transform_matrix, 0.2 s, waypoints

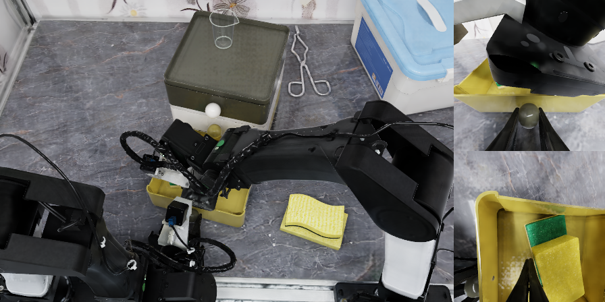R 212 60 47, 29 29 -91, 95 -21 23, 0. L 148 65 32, 92 -23 -32, -24 -97 -1, 29. Camera -146 -26 773, 52 3 -85, 4 -100 -1
right matrix: 0.129 0.948 0.290 0.212 0.934 -0.215 0.285 0.060 0.333 0.234 -0.914 0.047; gripper: 0.000
left matrix: 0.309 -0.245 0.919 0.148 -0.089 -0.970 -0.228 0.065 0.947 -0.011 -0.321 0.032; gripper: 0.029

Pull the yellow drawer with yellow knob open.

right matrix: 0.086 0.885 0.457 0.232 0.946 -0.216 0.241 0.051 0.313 0.412 -0.856 0.047
left matrix: 0.297 -0.243 0.924 0.148 -0.084 -0.970 -0.228 0.064 0.951 -0.010 -0.309 0.032; gripper: 0.025
